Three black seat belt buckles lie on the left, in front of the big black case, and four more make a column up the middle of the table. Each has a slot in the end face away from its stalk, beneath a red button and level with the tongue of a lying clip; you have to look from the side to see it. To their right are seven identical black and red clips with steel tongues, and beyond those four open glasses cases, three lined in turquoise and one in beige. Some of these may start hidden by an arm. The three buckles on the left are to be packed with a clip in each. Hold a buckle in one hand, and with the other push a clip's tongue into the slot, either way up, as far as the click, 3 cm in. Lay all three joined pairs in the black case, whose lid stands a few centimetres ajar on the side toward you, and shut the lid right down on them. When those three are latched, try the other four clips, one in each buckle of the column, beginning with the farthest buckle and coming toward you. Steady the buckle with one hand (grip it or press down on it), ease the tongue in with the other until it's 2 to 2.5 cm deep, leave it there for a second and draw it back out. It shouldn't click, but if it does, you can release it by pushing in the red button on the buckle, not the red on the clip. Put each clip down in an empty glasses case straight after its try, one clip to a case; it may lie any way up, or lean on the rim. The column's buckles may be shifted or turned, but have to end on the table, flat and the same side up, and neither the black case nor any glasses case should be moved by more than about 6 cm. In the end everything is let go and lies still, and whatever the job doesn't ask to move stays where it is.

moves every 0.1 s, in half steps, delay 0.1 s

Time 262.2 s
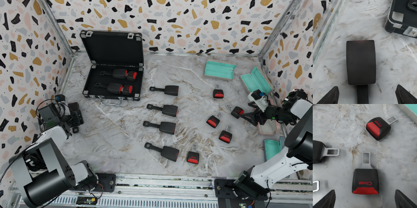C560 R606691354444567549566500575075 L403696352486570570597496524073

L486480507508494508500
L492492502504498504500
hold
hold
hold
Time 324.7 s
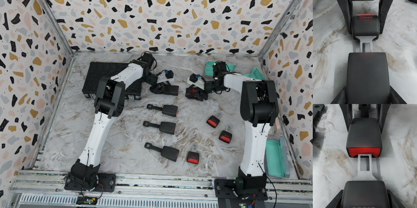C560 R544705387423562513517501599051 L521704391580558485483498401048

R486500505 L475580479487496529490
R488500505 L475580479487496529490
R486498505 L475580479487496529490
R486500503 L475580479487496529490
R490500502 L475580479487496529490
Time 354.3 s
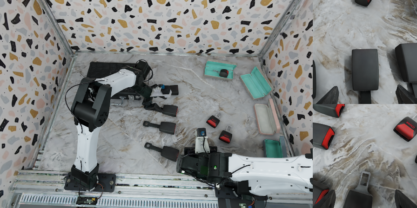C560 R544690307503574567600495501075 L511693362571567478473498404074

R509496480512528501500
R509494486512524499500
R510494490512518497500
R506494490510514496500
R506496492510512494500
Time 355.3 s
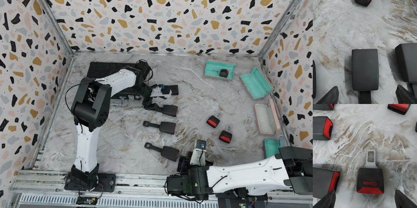C560 R539692297510574566598504480075 L511693362571567478473498404074

R514496501505502488500
R514496503507500486500
R514496503507498486500
R514496503507498486500
R514496505507498486500
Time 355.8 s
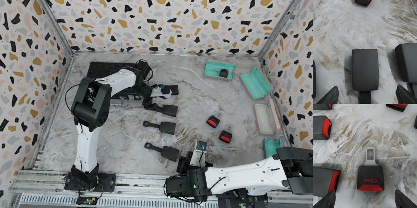C560 R539692297511574566598504479075 L511693362571567478473498404074

R512496505505498488500
R506494508506498492500
R502494506506498496500
R500496506
R500498504
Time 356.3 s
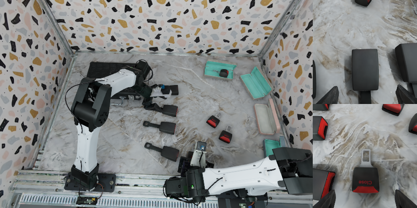C560 R541692297515572568598499479075 L511693362571567478473498404074

hold
hold
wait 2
R502516508498502500500 L510512498
R505532518496502500500 L520526495500498498500
R505552526494502502500 L530542493498498496500
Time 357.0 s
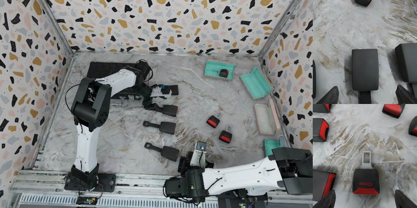C560 R541692298515572568598500479075 L511693362572566479473498404074

R507566530492504502500 L534556490498498494500
R499564524494502504500 L531558486
R491560516494500506500 L525554489
R486548509494498508500 L518538495
R488540505496498508500 L514530497
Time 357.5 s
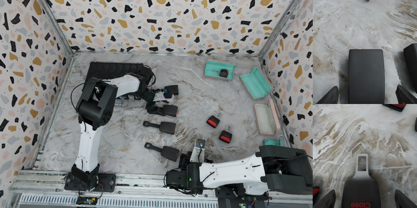C560 R543702303518572567597497477075 L515702361573565478474496403074

R490526502496500506493 L510520494500500498493
R494518500496500506493 L510516492500500498493
R496512500496500504495 L507514488498502500495
R498510500 L507514488
R500510500 L505512488
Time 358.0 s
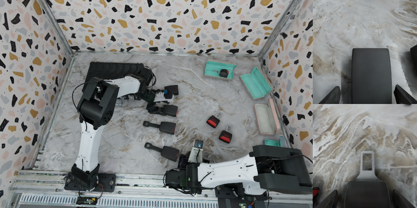C560 R542705303516573567598499478069 L516703362574564480475498403069

R502510500 L505512488
R502510500496502502460 L506510490500502500460
R502508498496502502460 L504508492500500500460
R500506498496502502460 L500506496500500500460
R498504496496502502460 L500506498500500502460
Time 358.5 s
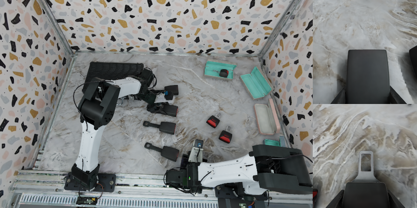C560 R542705303515573567598499478051 L517704361574563478475497403048

R498504496496502502460 L498504498500500502460
R498504496 L498504498500500502460
R498482496 L490520492498500508490
R498458496 L481536489497498514490
R500430500498496502490 L475548485493498520490
R500404510502492500490 L469560483491496526490
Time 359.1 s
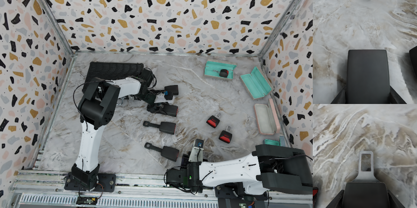C560 R542704303514575564597500478051 L517704361575563478475497403048

R507410516504490496490 L467564484493496528490
R516430531506476490490 L469562481491496526490
R520452543505460486490 L469562481491496526490
R521470553507450488490 L469562481491496526490
R511480558508442490490 L469562481493496528490
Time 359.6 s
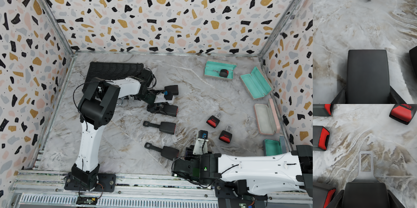C560 R544691308505576564599503489051 L517704361575562478475497403048

R497486558508436492490 L469562481491496528490
R487486561508432494490 L469560481493496528490
R477484559510430498490 L469562481493496528490
R473482559510428500490 L469562481493496528490
R469480560512426501490 L469560481493498528490
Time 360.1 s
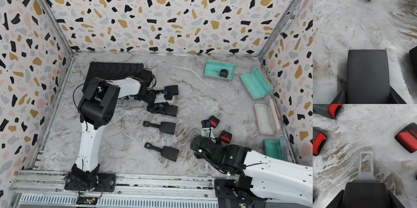C560 R550693319488578561598499519051 L517704361575562479475497403048

R469476560512426503490 L469560481491498528490
R467474560514424505490 L469562481491498528490
R465472560514424507490 L469560481491498528490
R465472560514424507490 L469560481491498528490
R465466562516424509490 L469560481491496528490
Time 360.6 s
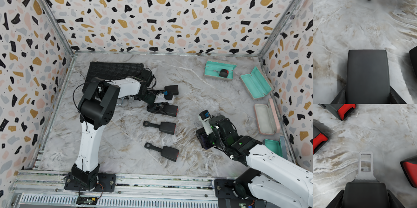C560 R554697328470581550587501550051 L517704361575562479475497403048

R461454570521424513490 L469560481491496528490
R464448576525424515490 L469560481491498528490
R468452574525426513490 L469562481491498528490
R473456569523426511490 L469560481493498528490
R479462563518428509490 L469560481491498528490
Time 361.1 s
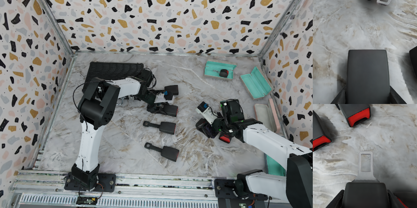C560 R553696339452579537566504575051 L517704361575562479475497403048

R483470555514428509490 L469562481491498528490
R484498545512434507490 L469560481491498528490
R483520531510442508490 L469560481491498528490
R483522515508456508490 L469560481491496528490
R478520507508470508490 L469560481491496528490
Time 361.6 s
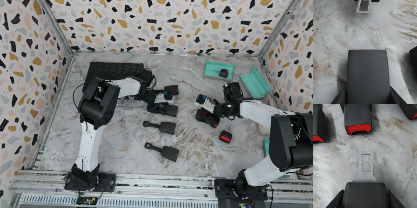C560 R553698350440577521536503593051 L517704361575562479475497403048

R475510511510482508490 L469560481493498528490
R473508515510488508490 L469560481491498528490
R473510515508492508490 L469562481491498528490
R475510511506494506490 L469560481491498528490
R470506507506494506490 L469560481491498528490
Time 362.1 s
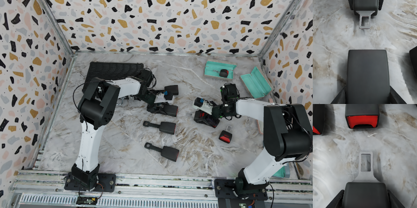C560 R552704351438577518529501596051 L517704361575562479475497403048

R466500508504494506490 L469560481491498528490
R464496508502496506490 L469560483491496528490
R466496510502496506490 L469560481491496528490
R470496509 L469560481491498528490
R476496507 L469562481491498528490
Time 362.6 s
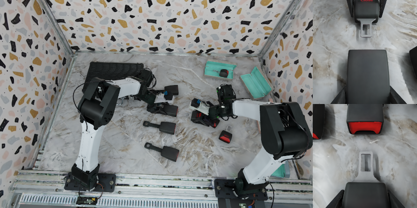C560 R549705352437576518527499596051 L517704361575562479475497403048

R482496505 L469560481493498528490
R484496505 L469560481491498528490
R486496505 L469560481491498528490
R486496505 L469560481491498528490
R488496505 L469560481491496528490
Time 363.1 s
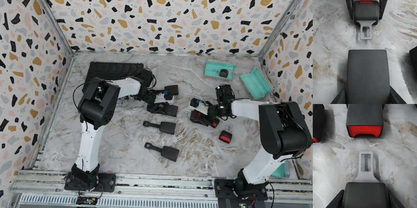C560 R548705352437575518526499596051 L517704361575562479475497403048

R490496502 L469560481491498528490
R494496502 L469560481491498528490
R496496502 L469560483491498528490
R498496502 L469560481491498528490
L469560481491498528490
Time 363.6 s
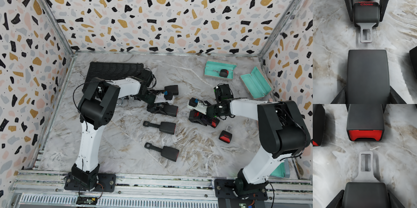C560 R546705353436575517526500597051 L517704361575562479475497403048

L469560481491496528490
L469560483491496528490
L469560481491498528490
L469560481491498528490
R492496500 L469560481493498528490
R486496503 L469560481491498528490
R484496503 L469560483491498528490
R484498505 L469560481491498528490
R484500509 L469560481491496528490
R485500511 L469560481491498528490
R491500512 L469560481491498528490
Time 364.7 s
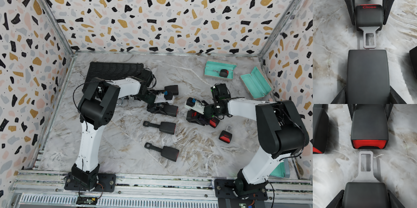C560 R542704352435574516525501597051 L517704361575562479475497403048

R498502510 L469560481491498528490
R502502510 L469560483491498528490
R504504508 L469560481491498528490
R504504508 L469560481491496528490
R504504508 L469560481491496528490
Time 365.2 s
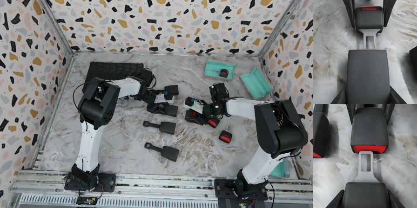C560 R541704353435574516525501597051 L517704361575562479475497403048

R504504506 L469560481491498528490
R504504506 L469560481491498528490
R504504504 L469560481491498528490
R504504502 L469560483491498528490
L469560483491498528490
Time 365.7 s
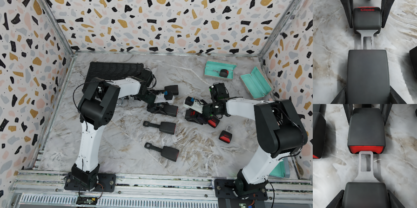C560 R542704354435574517525500597051 L517704361575562479475497403048

L469560483491496528490
L469560483491496528490
L469560481491498528490
R490500502498502500490 L469562481491498528490
R480502507 L469560483491498528490
R480500509 L469560483491498528490
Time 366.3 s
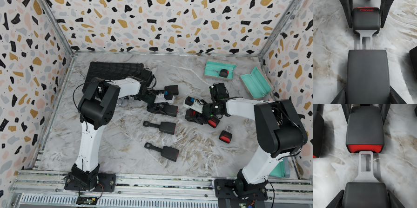C560 R542705354436575517526500596051 L517704361575562479475497403048

R476498509 L469560481491498528490
R478496509 L469560481491496528490
R482496507 L469560481491496528490
R480496507 L469560481491498528490
R480498507 L469560481491498528490
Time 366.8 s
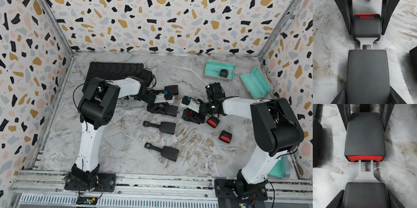C560 R538705355436575517527501596051 L517704361575562479475497403048

R482498507 L469560483491498528490
R478498507 L469560481491498528490
R476498507 L469560481491498528490
R476498507 L469560483491496528490
R476498507506496500490 L469560481491498528490
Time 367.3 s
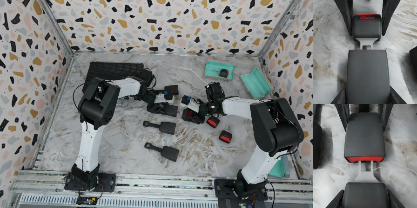C560 R538705355436575517528502596051 L517704361575562479475497403048

R482498507506496500490 L469560481491498528490
R490498504504496502490 L469560483493498528490
R492498504504496502490 L469560481491496528490
R490498504504496502490 L469560481491498528490
R490498504504496502490 L469560481491498528490
R490498504 L469560481491498528490
R492498504504496502490 L469560481491498528490
R490498504504496502490 L469560481491498528490
R490498504 L469560481491496528490
R492498504 L469560483491496528490
R500498502506494500490 L469560481491498528490
R506498500510490500490 L469560481491498528490
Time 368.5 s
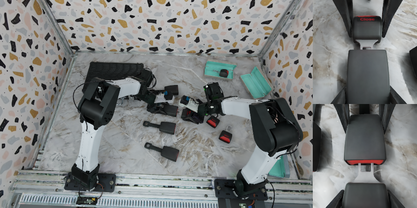C560 R537705355437575517528501596051 L517704361575562479475497403048

R514498495510490500490 L469560483491498528490
R522500493510490500490 L469560481491498528490
R512500493506496500490 L469560481491498528490
R502500496500500502490 L469560483491496528490
R492498496 L469560483491496528490
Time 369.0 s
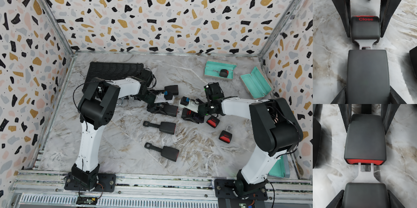C560 R537705356437575518523496597051 L517704361575562479475497403048

R486498499 L469560481491498528490
R482498503 L469560481491498528490
R476498503 L469560481491498528490
R476498505 L469560483491496528490
R474498505 L469560483491496528490
